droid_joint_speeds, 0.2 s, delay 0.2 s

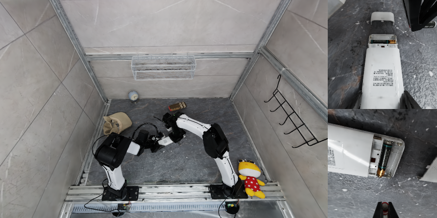R joints 42 129 105 -74 1 5, 303 -39 53, -8 -11 -99, 60 -80 3, 9. L joints -22 106 31 30 34 29, 305 75 16, 33 -75 -58, -91 -40 0, 53. Camera -105 55 907, 63 0 -78, -1 -100 -1

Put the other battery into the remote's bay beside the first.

[-0.04, 0.23, 0.36, 0.01, 0.01, 0.18, 1.00, 0.00, 0.00, 0.00, 0.00, 0.00, 0.00, 0.59]
